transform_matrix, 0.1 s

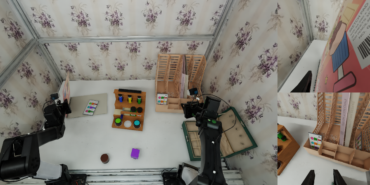R 321 -338 238, 83 22 -52, 25 -97 -1, 29. L 411 390 166, 95 24 -20, 24 -97 -4, 33. Camera -127 -76 873, 65 -1 -76, -2 -100 0
right matrix: 0.503 0.245 0.829 0.321 0.117 -0.969 0.216 -0.338 0.856 -0.011 -0.516 0.238; gripper: 0.029
left matrix: 0.201 0.239 0.950 0.411 0.009 -0.970 0.242 0.390 0.979 -0.040 -0.198 0.166; gripper: 0.033

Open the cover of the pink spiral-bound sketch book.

right matrix: 0.502 0.245 0.830 0.321 0.118 -0.969 0.216 -0.338 0.857 -0.011 -0.515 0.238; gripper: 0.030
left matrix: 0.086 0.340 0.936 0.403 0.238 -0.920 0.312 0.436 0.968 0.196 -0.160 0.176; gripper: 0.030
